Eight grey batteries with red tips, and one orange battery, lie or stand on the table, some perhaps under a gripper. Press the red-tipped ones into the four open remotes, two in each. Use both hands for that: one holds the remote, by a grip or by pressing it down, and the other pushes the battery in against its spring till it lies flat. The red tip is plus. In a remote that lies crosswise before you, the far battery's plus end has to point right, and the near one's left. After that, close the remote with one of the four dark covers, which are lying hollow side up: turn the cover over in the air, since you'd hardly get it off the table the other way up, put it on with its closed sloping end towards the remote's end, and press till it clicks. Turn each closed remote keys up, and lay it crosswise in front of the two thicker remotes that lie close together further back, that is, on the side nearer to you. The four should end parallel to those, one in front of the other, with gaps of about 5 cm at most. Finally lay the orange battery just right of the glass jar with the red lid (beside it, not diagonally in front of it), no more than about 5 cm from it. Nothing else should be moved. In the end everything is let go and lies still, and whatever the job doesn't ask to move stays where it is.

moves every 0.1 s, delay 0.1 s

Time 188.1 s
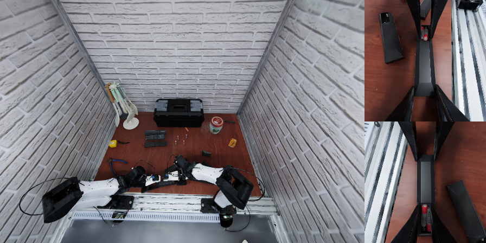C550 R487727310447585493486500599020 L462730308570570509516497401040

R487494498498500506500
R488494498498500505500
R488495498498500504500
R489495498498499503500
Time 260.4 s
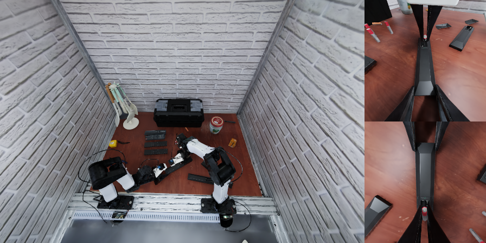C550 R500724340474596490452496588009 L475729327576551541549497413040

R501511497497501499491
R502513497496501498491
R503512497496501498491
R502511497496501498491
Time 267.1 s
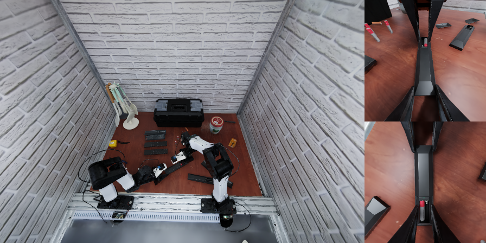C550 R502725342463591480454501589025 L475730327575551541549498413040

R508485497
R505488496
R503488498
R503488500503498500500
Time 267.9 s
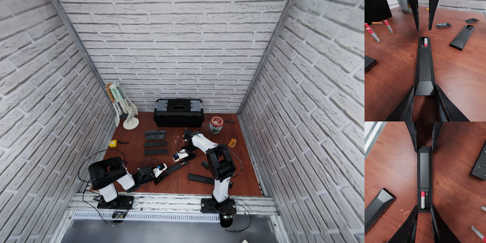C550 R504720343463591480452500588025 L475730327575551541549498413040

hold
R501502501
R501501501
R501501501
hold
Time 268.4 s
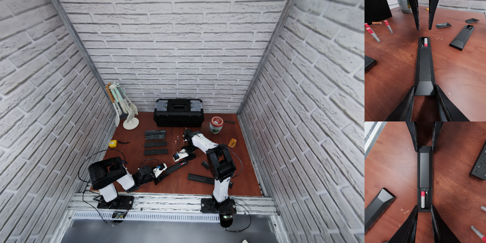C550 R505720343464591480452500588025 L475730327575551541549498413040

hold
hold
hold
R500496500500501500508
R500491500500501500508
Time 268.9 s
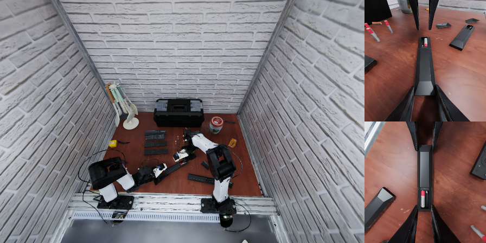C550 R505720343464591480452500588027 L475730327575551541549498413040

R500487506501500497505
R501483512503500494500
R501487522507500488500
R503496525508499483500
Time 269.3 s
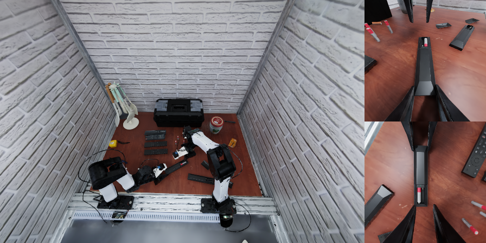C550 R504715347466593484452497588033 L475730327575551541549498413040

R504505527507500478500
R507512529507500476500
R509513531507501475500
R510511532508501474500
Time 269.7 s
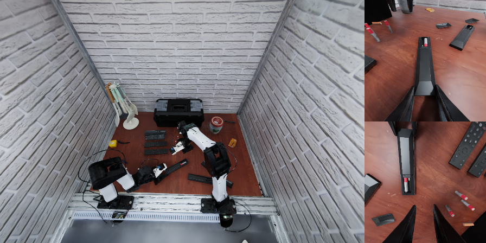C550 R503712357482598496450495586033 L475730327575551541549498413040

R510509533509501474500
R510509533510501474500
R511509532510501474500
R511509532509501474500
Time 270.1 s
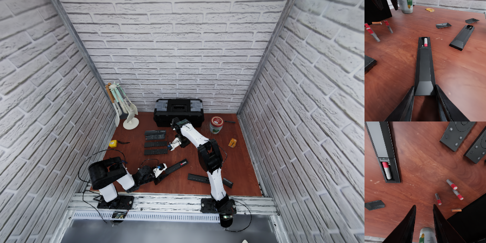C550 R503712369504600508448495585033 L475730327575551541549498413040

R511509522506501480500
R511509518505501482500
R511509514504501483500
R507509517505500484500
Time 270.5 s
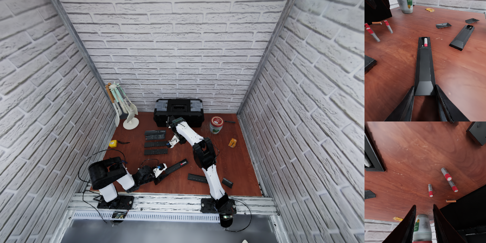C550 R505712377521596517448496585033 L475730327575551541549498413040

R504511513504500486500
R505515508502500488500
R505516506501500491500
R504517505501500492500
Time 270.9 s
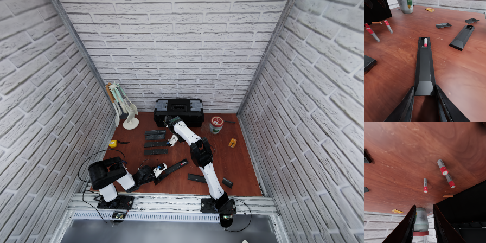C550 R505712382530593522447497585033 L475730327575551541549498413040

R502518506501500493500
R501516505501500494500
R500517504501500496500
R499518503501500497500
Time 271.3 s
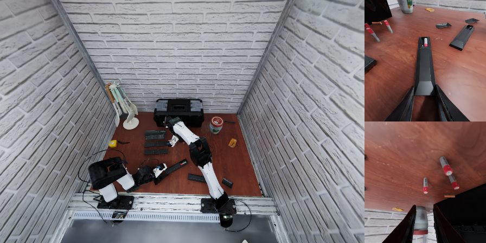C550 R506714383534591522447499585033 L475730327575551541549498413040

R498517502
R499517501500501497500
R500516500499501497500
R500516499499500497500
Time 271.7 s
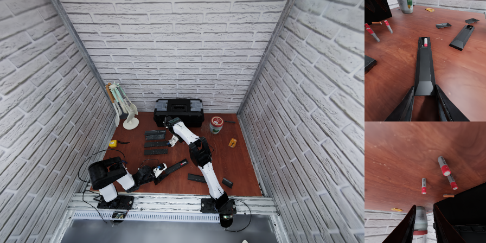C550 R506714384534591524447498585033 L475730327575551541549498413040

R500515499499500497500
R500515499499500497500
R500514499499500497500
R500511499
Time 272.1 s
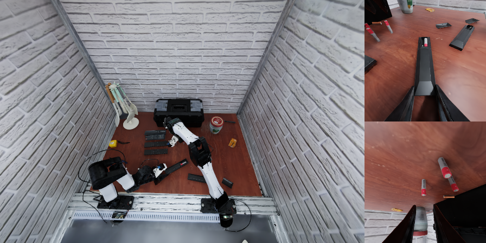C550 R506716384535591523447499585033 L475730327575551541549498413040

R501505500
hold
R501498500
R500498500
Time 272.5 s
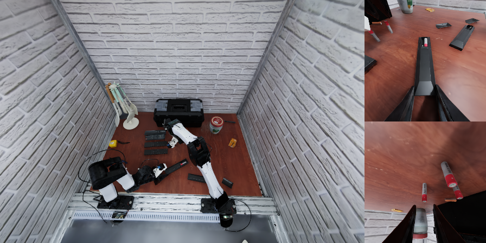C550 R506719383536590523447500585033 L475730327575551541549498413040

R500498500
R500497500
R500497500
R500497500
R500497500
R500497500
R500497500
R499503500
R499508500
R499512500
R498514500
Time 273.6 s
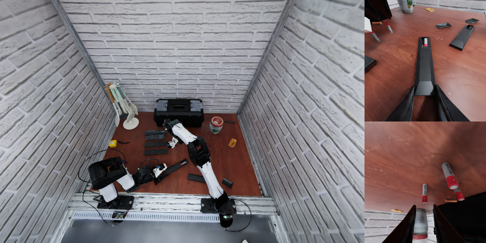C550 R506720383537590522447501585033 L475730327575551541549498413040

R498512501
R497511501
R497509501
R498506501
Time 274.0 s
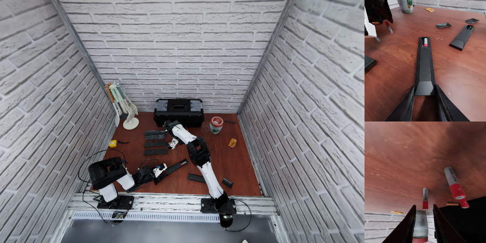C550 R506722383537590523447500585033 L475730327575551541549498413040

R498505500
R498505500
R498505499499500500466
R498504499499500500466
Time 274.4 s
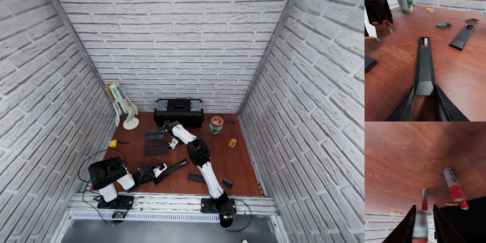C550 R506723383536590523447500585023 L475730327575551541549498413040

R498504500499500500486
R498504499499500500491
R498504499499500500491
R498504500499500500491
R499501500
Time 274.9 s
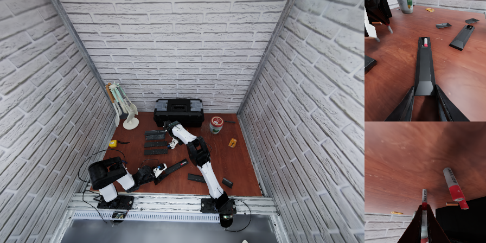C550 R506723383537590523447500585009 L475730327575551541549498413040

R499499499
R499491499
R499483499
R499474495498500504491
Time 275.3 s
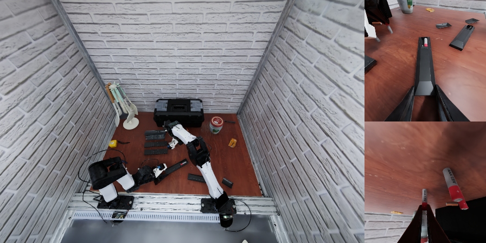C550 R505722384537590523447500585009 L475730327575551541549498413040

R501469490496500507491
R503477481492500513491
R504479476490501518491
R504479473490500523491
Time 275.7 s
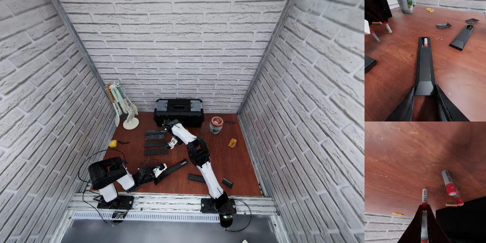C550 R504720380532593517447503585009 L475730327575551541549498413040

R503480476491501526491
R500483477491500527491
R496486478491500528491
R494488477491499529491
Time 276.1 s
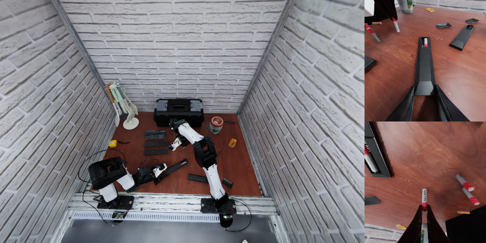C550 R507719371514599503450504586009 L475730327575551541549498413040

R493487476491499529491
R493485476492499529491
R492484477492499530491
R492484477492499530491
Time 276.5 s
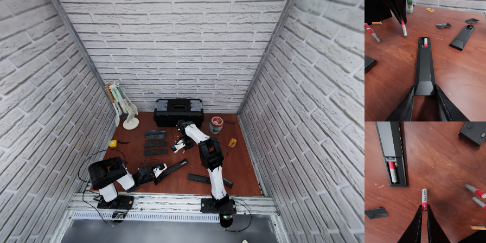C550 R508720363492599490451505587009 L475730327575551541549498413040

R492484477492500530491
R492484476492500530491
R492483475492500531491
R492482477493500530491
